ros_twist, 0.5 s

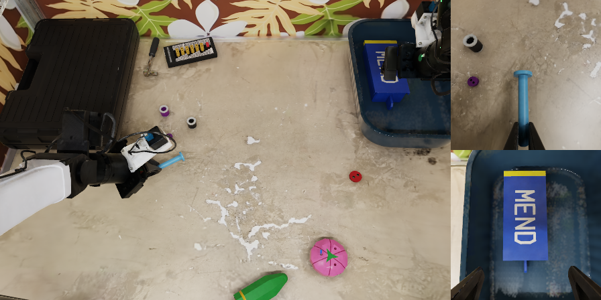R 534 -331 119, 50 -1 -87, -2 -100 0, 92. L 326 210 46, 38 -52 -77, -86 -51 -8, 10. Camera 18 24 703, 47 5 -88, 3 -100 -4

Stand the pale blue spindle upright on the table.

right_twist: {linear: {x: 0.000, y: 0.000, z: -0.005}, angular: {x: -0.01, y: 0.01, z: -0.01}}
right_gripper: {position: 0.092}
left_twist: {linear: {x: -0.011, y: -0.074, z: 0.016}, angular: {x: 0.57, y: -0.11, z: -0.40}}
left_gripper: {position: 0.004}
